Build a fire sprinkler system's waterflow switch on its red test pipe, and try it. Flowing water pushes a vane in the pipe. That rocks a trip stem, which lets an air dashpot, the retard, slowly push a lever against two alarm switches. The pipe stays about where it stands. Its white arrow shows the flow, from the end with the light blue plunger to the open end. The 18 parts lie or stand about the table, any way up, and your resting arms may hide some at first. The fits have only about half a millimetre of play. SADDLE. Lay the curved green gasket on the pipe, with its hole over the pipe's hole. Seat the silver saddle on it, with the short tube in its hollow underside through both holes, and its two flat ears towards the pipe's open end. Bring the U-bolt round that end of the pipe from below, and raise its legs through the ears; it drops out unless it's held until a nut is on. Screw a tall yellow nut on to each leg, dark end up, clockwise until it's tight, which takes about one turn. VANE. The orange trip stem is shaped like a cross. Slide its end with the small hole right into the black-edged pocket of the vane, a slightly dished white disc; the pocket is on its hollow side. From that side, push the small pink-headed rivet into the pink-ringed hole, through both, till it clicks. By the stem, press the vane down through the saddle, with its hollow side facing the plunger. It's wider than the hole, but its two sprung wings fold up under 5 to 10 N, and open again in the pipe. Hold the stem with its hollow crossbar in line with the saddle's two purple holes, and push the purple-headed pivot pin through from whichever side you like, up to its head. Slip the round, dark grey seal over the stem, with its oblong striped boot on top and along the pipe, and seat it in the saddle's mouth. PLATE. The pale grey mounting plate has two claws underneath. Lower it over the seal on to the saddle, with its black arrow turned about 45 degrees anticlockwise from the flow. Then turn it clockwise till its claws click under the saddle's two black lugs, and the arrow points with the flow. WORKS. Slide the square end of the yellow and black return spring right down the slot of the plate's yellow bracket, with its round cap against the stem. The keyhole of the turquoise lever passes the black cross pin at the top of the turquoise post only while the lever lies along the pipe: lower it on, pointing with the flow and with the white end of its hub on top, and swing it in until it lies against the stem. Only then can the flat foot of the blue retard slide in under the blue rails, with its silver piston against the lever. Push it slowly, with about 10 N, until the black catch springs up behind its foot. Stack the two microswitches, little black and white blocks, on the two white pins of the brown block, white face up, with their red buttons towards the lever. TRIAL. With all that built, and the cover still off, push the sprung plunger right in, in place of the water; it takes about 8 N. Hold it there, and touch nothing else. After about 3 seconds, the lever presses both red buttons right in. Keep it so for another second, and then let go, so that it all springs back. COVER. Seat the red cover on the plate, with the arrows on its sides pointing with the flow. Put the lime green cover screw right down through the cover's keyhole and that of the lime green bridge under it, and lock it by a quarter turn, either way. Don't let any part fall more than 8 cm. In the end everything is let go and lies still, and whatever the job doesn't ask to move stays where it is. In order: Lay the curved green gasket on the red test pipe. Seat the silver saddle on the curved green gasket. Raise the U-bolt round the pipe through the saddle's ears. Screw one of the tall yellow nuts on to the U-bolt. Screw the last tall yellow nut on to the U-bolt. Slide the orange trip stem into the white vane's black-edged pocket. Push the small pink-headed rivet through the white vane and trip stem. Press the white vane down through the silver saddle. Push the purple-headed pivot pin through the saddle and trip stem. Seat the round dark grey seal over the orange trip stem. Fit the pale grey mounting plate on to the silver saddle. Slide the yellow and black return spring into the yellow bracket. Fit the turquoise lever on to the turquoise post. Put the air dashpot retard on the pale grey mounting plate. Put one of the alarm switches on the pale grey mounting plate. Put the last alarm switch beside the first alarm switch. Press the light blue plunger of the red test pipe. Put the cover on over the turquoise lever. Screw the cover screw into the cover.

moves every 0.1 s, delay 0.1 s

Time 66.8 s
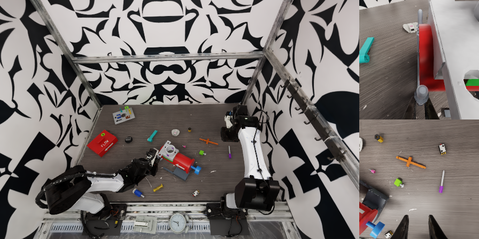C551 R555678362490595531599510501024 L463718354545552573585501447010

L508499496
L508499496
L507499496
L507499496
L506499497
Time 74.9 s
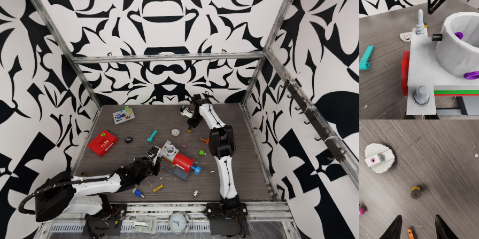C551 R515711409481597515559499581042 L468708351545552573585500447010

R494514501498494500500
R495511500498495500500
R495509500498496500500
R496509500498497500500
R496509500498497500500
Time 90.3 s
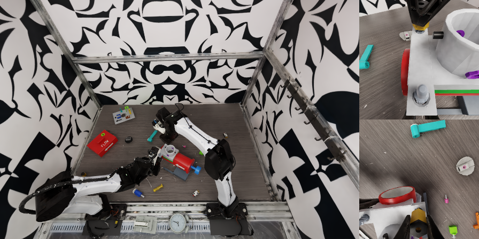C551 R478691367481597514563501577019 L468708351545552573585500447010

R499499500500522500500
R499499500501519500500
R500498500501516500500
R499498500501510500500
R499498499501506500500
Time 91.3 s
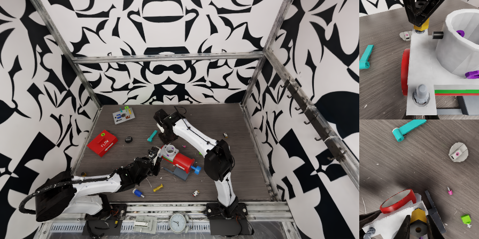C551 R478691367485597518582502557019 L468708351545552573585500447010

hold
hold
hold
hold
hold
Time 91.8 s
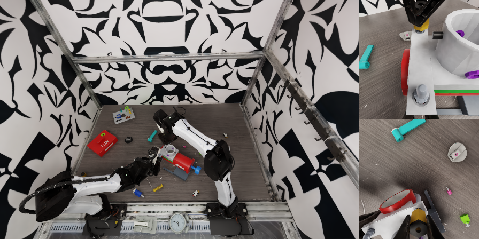C551 R478691366486597519582500557019 L468708351545552573585500447010

hold
hold
R499500500500499501520
R499500500500499501520
R498500501500499501512 L499502500
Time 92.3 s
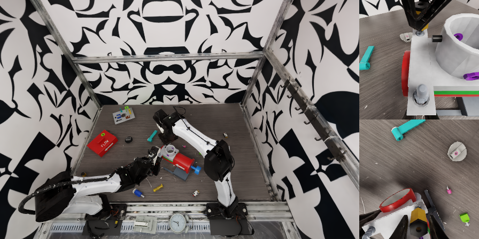C551 R479691366487597518582500557032 L468708351545551573585500448010

R498500502 L499502500
R498500502 L499502500
R498500502 L499502500
R499500502500500500500
R500500503498500499500
R500501503496500497500
R500503502493500495500
R501508498490500493500
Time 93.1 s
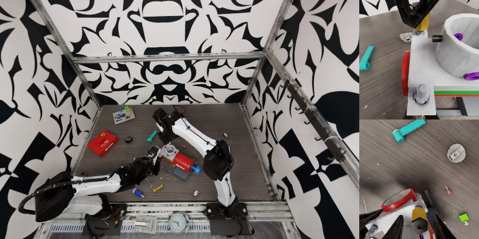C551 R478689367487597519582500558038 L468708351545551573585500448010

R504511495488500492500
R506511493487500491500 L500502499
R508509492487500491500
R508509492489497491500
R510509492490493492500
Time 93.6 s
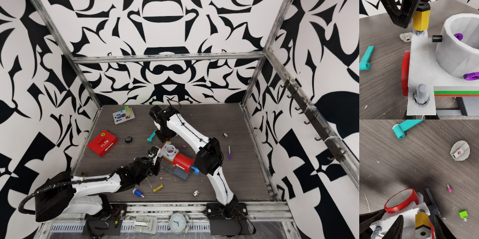C551 R476689368492599510581501558038 L468708351545551573585500448010

R510509492493479492500
R508508494495466493500
R506508495498451493500
R504508497499440493500
R504508497500437493500
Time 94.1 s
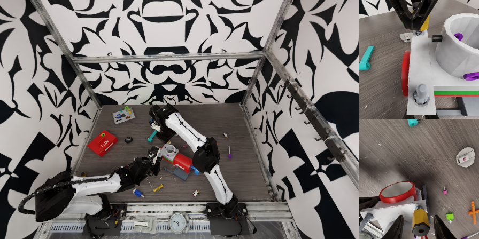C551 R477689367496600505558498582038 L468708351545551573585500448010

R504508498500438493500
R503508498499451494500
R503508498498462495500
R503508498498477496500
R504508498497486496500
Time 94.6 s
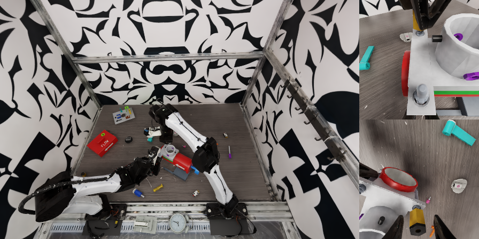C551 R476689368497600507500493600038 L468708351545551573585500448010

R504508497497493497500
R504508497496497497500
R504508498496498497500
R504508497496499497500
R503508498497500498500
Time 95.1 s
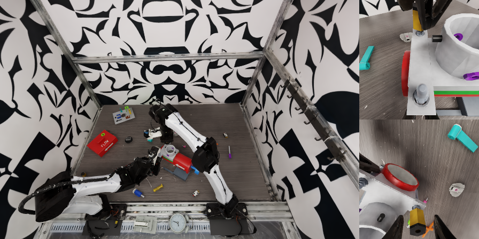C551 R477690368498600506491494599038 L468708351545551573585500448010

R503505498
R502503498
R501503498
R501502498
hold
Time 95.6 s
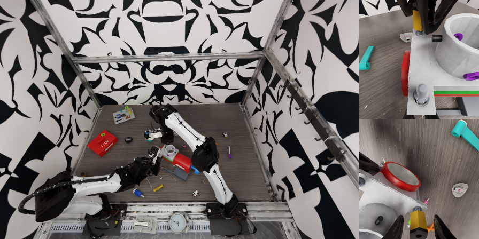C551 R477691367500600504491496599038 L468708351545551573585500448010

hold
R499498500
R499497501
R499497501
R499497501
R499498501
R499498501
R499495501501503501500
R499493502500505501500
R500493502500505501500
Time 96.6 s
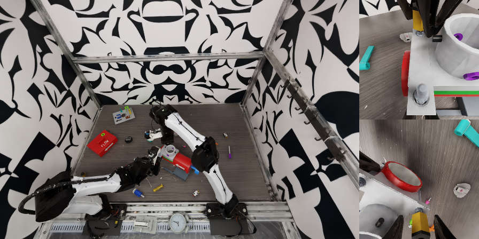C551 R477691367500600504491496600038 L468708351545551573585500448010

R500497500500504500500
R503505497498503498495
R503506497498502497495
R502506498498501497494
R502506498498501498494
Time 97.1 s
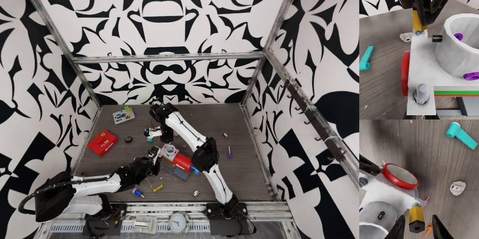C551 R477689368498600505495494600033 L468708351545551573585500448010

R502505498498501498494
R502504498498500498494
R502504498499500498494
R502503498499500498494
R502501498499500499494
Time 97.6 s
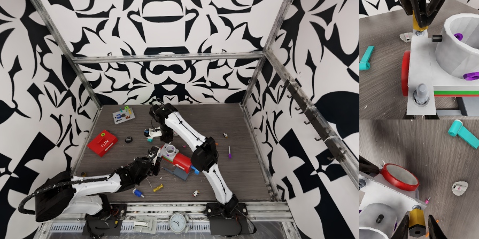C551 R477690368499600504496496600022 L468708351545551573585500448010

R502500499500500499494
R501500500500500499494
R501500500500500499495
R502500500500500499495
R502500500500506500507
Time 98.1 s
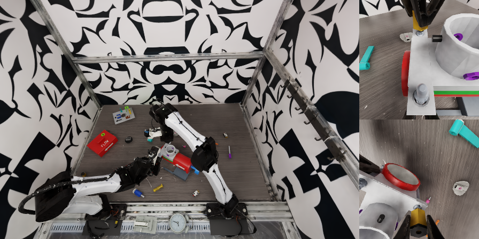C551 R477690367499600504496496600019 L468708351545551573585500448010

R501500500500511500500
R501500500499527501500
R500500501498540502500
R500501501498554503500
R500501500497563503500
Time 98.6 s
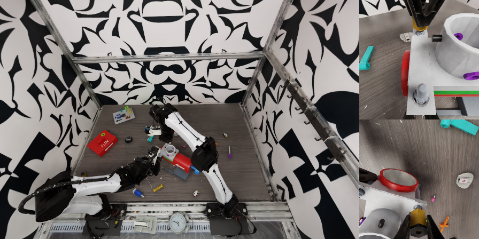C551 R477690367499600503521497598019 L468708351545551573585500448010

R500501500497569503500
R500501500497572504500
R500501500497574504500
R499501499497575505500
R499499499497575505500
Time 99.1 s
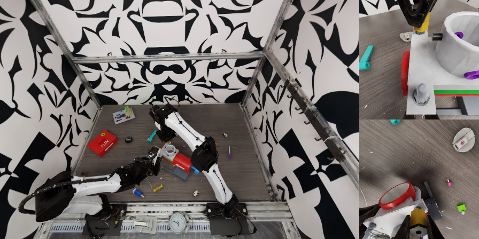C551 R478691367499600502586500551019 L468708351545552573585500447010

R499499499497575505500
R499499499497575505500
R499499499497575506500
R498499499498576506500
R498498500498576506500
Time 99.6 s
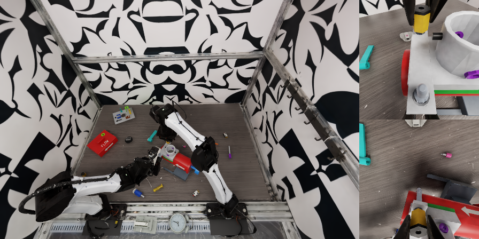C551 R478692366497600502594503465019 L468708351545552573585500447010

R497498500498572506500
R498498500498567506500
R497498500499553505500
R496498501499541505500
R496497501500526504500
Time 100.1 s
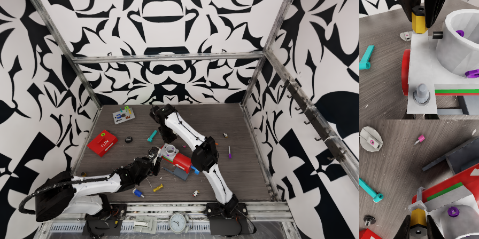C551 R478692365496600503541504409019 L467708351545552573585501447010

R496497501501515503500
R496497501501507503500
R496497502501504503500
R497496502501502503500
R496496502501501503500
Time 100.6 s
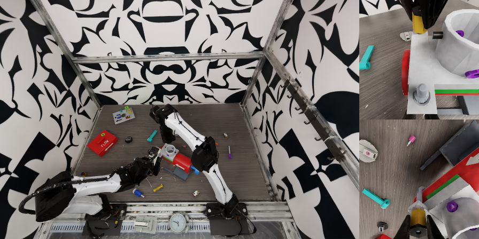C551 R477692365496600503526504403019 L467708351545552573585501447010

R496497502
R497497502
R497497502
R497497502
R496497501
R497497501
R497497501
R499497501
R499497501
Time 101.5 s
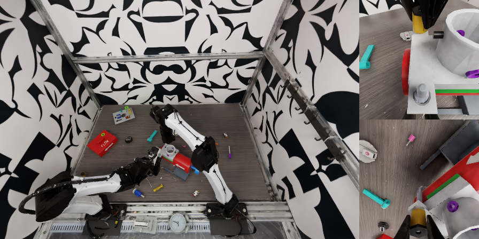C551 R477692365496600503525504403019 L467708351545552573585501448010

R499497501 L501498501
R499496501 L501498501
R499497501
R499497501
R499497501
R499497501
R499498501
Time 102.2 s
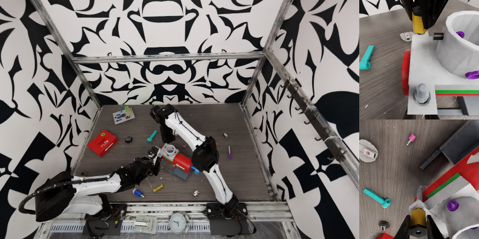C551 R477692365495600503525504403019 L467708351545552573585500448010

hold
hold
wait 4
R500500500501500500520
R500500500500500500520
R502501500500500499512
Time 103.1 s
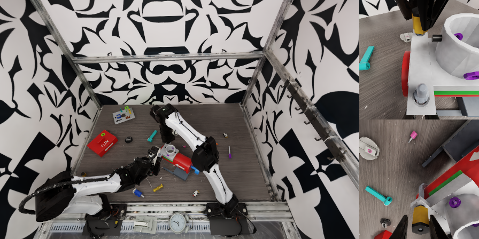C551 R476691366492600504524506403032 L468708351545551573585500448010

R506502497499500497500
R506501497499500497500
R506502497499500497500
R506502497499494496500
R505502497500489496500
R504501498501473496500
R503501500502459496500
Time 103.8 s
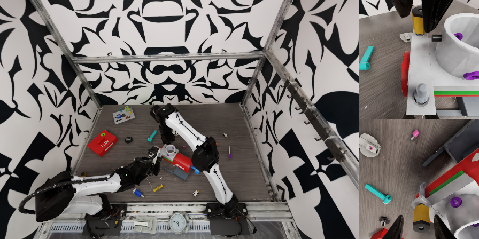C551 R476691366492600504530506405038 L468708351545551573585500448010

R503501500503444495500
R503501500504434495500
R502501501504428495500
R502501501505424495500
R502501501505423495500
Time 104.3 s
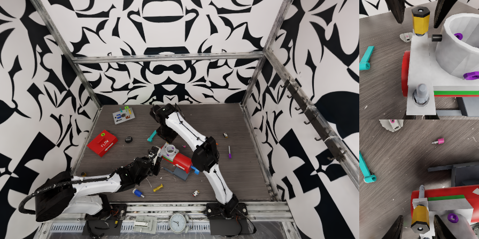C551 R477691365493600501583506445038 L468708351545551573585500448010

R502501502505422495500
R502502502505422495500
R502502502505421495500
R501502502505421495500
R501502502504421495500
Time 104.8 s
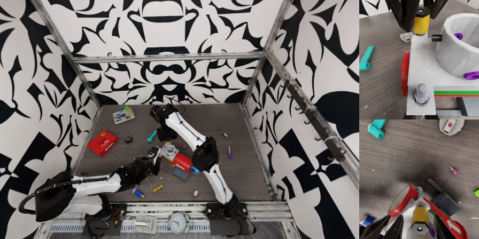C551 R478691366496600501594503533038 L468708351545551573585500448010

R501502502504421495500
R500501502504422496500
R499502503504426496500
R498502503504431497500
R498502503503445497500
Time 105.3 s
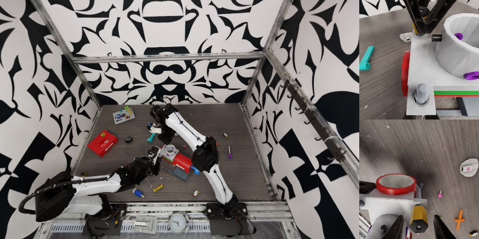C551 R478691367499600502532498595038 L468708351545551573585500448010

R498502503502458498500
R498502502501473499500
R498504502500484500500
R498504501500492500500
R498504501500495500500
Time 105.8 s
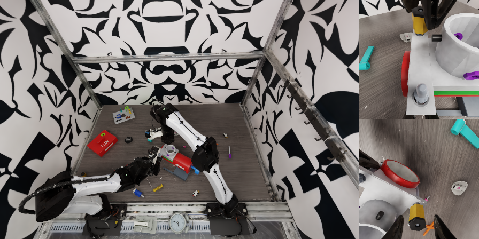C551 R478690368500600505491495599038 L468708351545551573585500448010

R498504501
R498504501
R498504501
R498504500
R499503500
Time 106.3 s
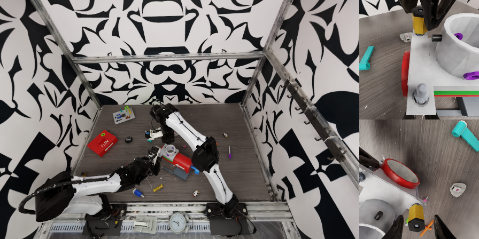C551 R478690368500600505487495599038 L468708351545551573585500448010

R499503500
R499502500
R499502500
hold
R499502500
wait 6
R499502500499498500500
R499503500499494500500
R500504500499491499500
R500504499500489499500
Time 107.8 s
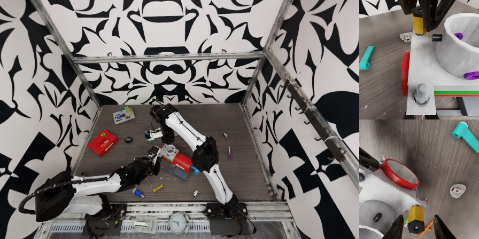C551 R478691368499600505485495599038 L468708351545551573585500448010

R500504499500492499500
R500504500500495499500
R501503499500497499495
R501502499500498499495
R501502499500498499494
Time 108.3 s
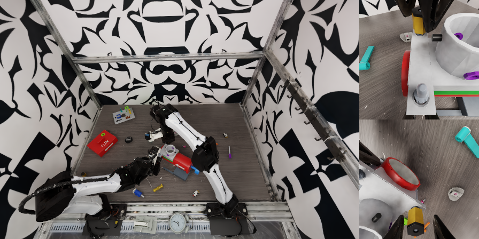C551 R477692368499600505478495597035 L468708351545551573585500448010

R501501499500499500494
R501500499500499500494
R501499500500500500494
R500496500501500501494
R500496500501500501494
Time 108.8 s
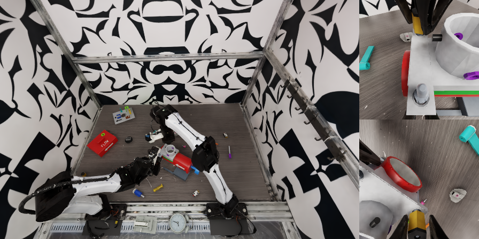C551 R478693368500600504477496597025 L468708351545551573585500448010

R500496500501500501494
R500496501501500501494
R500496501501500500494
R500496501501500500495
R500496502501500501495
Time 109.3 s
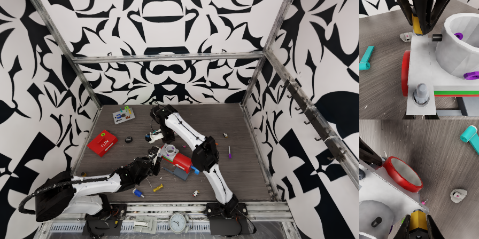C551 R478693368500600503477497597019 L468708351545551573585500448010

R499496502501507501507
R500496502501513501500
R499496502500529502500
R499497502499543503500
R500497502499558503500
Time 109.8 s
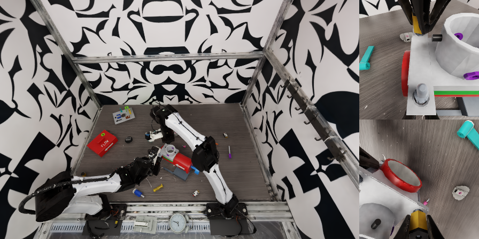C551 R478693368500600503490497599019 L468708351545551573585500448010

R500498502498568504500
R500498501498574504500
R500498501498578504500
R500498501497579504500
R500498501498580504500
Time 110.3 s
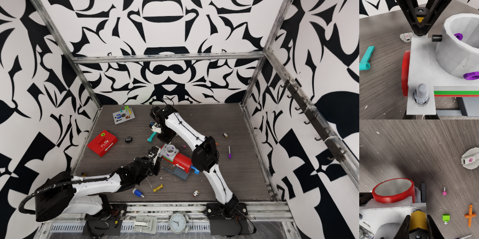C551 R478693367500600501563499578019 L468708351545551573585500448010

R500498501498580505500
R500498501498580505500
R500498501498580505500
R500498501498580505500
R500498501498580505500
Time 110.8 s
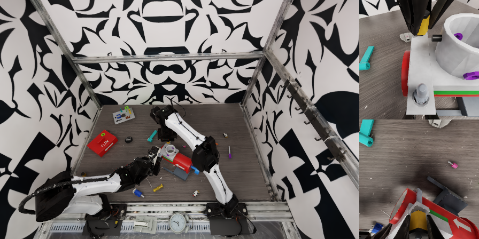C551 R478694366497600500600503497019 L468708351545551573585500448010

R500498501498580504500
R500497502498577504500
R500497502498573504500
R500497502499558504500
R499497502500545503500
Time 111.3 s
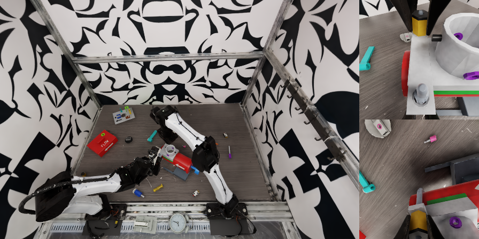C551 R477694365495600501562504422019 L468708351545551573585501447010

R500497502500529502500
R500497502501518502500
R500497502501511501500
R500497502501507501500
R500497502501505501500
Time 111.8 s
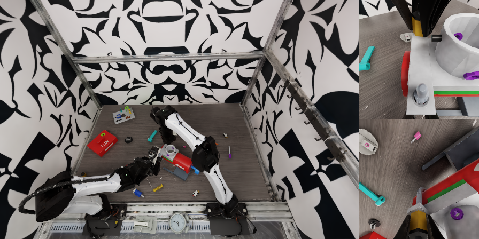C551 R477694365495600502537504407019 L468708351545551573585501447010

R500496502501504501500
R500497502501503501500
R499497501
R499497501
R499497501
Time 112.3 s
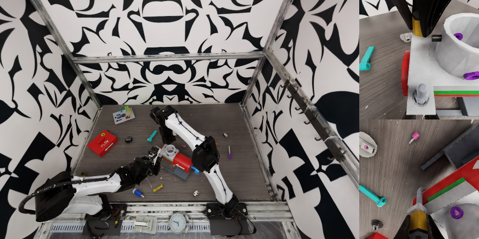C551 R477694365495600502533504406019 L468708351545551573585501447010

R500497501
R500497501
R500497501
R500497501501499500520
R500497500501499500520
R500498499501499500512
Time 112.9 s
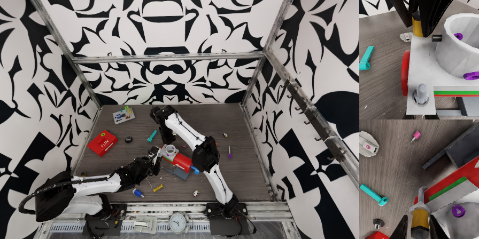C551 R476693366493600504533506406032 L468708351545551573585500448010

R503504498
R503508498498500497500
R504510498497500497500
R503510498497494496500
R503510497498488496500
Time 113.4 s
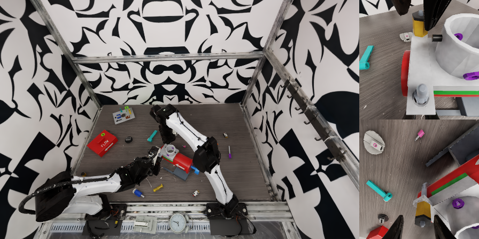C551 R476691366491599506533509406038 L468708351545551573585499448010

R502509497499472495500
R502509498500459495500
R502508499501444494500
R502508499502434494500
R502508499502427493500
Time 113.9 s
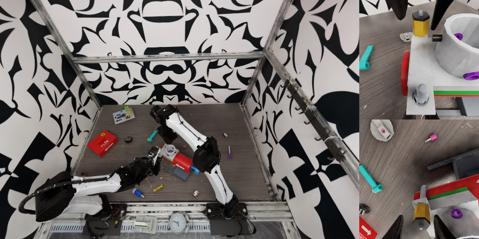C551 R477691366492600504567509426038 L468708351545551573585499448010

R502508499502424493500
R501506500503422494500
R501506500503422494500
R500506501503421494500
R500506500503421494500
